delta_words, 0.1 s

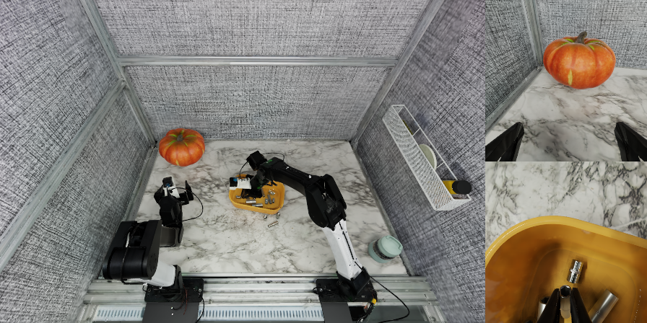R 9 832 476, -52 85 -7, -11 2 99, 11. L -284 748 475, -23 18 96, 97 0 24, 92. Camera 872, 0 78 63, 100 0 0

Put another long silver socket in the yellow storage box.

R right 2 up 20 near 2 cw 1 open 40 L right 0
